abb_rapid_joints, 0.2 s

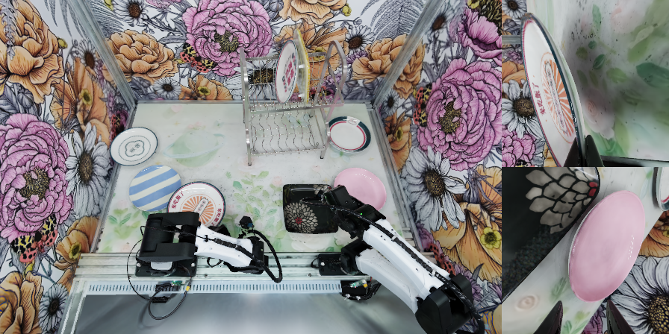R joints 27 44 24 -50 35 -32, 178 -324 83, 51 -39 -77, 61 -47 64, 39. L joints -92 104 54 -84 -40 -55, 102 154 90, 66 50 -56, -45 -33 -83, 5. Camera -153 30 951, 50 -1 -87, -1 -100 1
T_ROB_R: MoveAbsJ [27.4,44.3,23.6,-49.8,35.3,-31.8], vmax, fine, tool0;
T_ROB_R: g_MoveTo 39.3;
T_ROB_L: MoveAbsJ [-92.1,103.6,54.2,-83.9,-39.8,-55.3], vmax, fine, tool0;
T_ROB_L: g_MoveTo 5.1;

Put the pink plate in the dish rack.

T_ROB_R: MoveAbsJ [26.2,44.4,21.6,-46.7,34.8,-33.2], vmax, fine, tool0;
T_ROB_R: g_MoveTo 39.5;
T_ROB_L: MoveAbsJ [-91.7,101.4,55.6,-85.5,-41.7,-53.3], vmax, fine, tool0;
T_ROB_L: g_MoveTo 0.0;
